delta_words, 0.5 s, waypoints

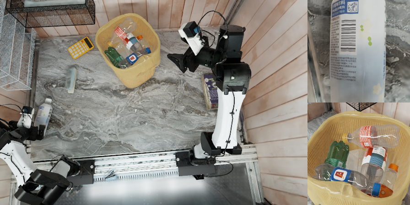R 79 606 354, -75 42 52, 58 3 81, 79. L -571 950 144, -12 87 47, 97 20 -13, 91. Camera 1075, 0 97 26, 100 0 0

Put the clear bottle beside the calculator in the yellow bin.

R right 0 open 1 L left 14 down 20 away 49 tipaway 14 cw 3 tipleft 1 open 1
